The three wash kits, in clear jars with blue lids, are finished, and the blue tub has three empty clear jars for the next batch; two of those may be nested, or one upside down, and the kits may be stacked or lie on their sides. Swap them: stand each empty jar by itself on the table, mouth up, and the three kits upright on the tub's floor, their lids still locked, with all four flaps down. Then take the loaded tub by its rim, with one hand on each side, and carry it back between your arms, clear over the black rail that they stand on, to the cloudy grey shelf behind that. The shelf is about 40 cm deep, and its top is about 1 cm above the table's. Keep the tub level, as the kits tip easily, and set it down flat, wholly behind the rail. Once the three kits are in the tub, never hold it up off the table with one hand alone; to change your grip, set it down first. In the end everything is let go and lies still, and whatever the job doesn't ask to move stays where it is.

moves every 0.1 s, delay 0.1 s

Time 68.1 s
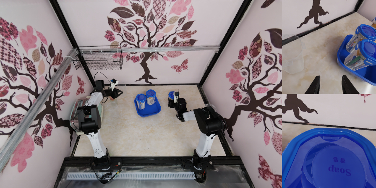C551 R565708404489535593599499512068 L453687408571548551566476429035

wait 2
R501502496496500500490 L503505496492499500500
R500502494493500499490 L506510491484498500500
R493490486492497499490 L513511489476497500500
R486479479491494498490 L518512486470497500500
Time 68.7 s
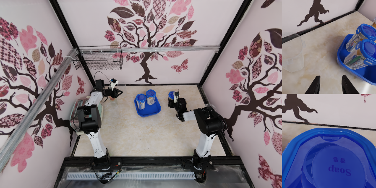C551 R565708404490537592599499512068 L453687408570551549567473431035

R473464467493489499490 L524511487469497501500
R460449460498486500490 L525511488470497501500
R446435458505483502490 L524518492473497502500
R439428459510482503490 L524525496477497503500
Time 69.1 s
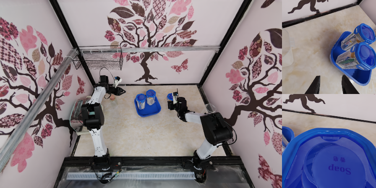C551 R559702394483548586598498520068 L460687409569561538569460439035

R432436467513482505490 L524536499481497503500
R427446474513482506490 L524542500485498503500
R426467488512484506490 L521543500488498503500
R428477501512486507490 L518540501491499502500
